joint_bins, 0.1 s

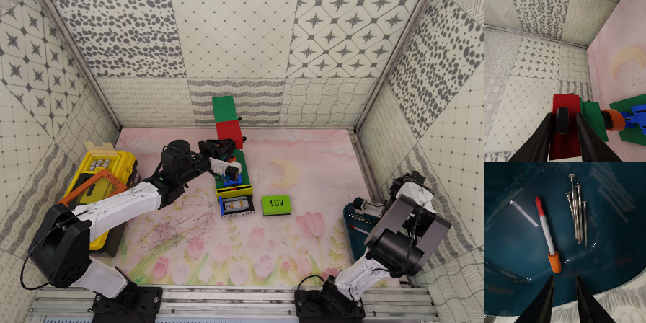R joints -40 99 64 -52 8 -96, 224 -524 62, -4 -15 -99, 82 -57 6, 31. L joints -35 88 58 23 12 83, 385 3 289, 68 -72 -12, -21 -3 -98, 36. Camera -120 -50 883, 60 2 -80, 2 -100 0

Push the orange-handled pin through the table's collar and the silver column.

128 128 128 128 128 128 88 128 128 129 126 128 128 95
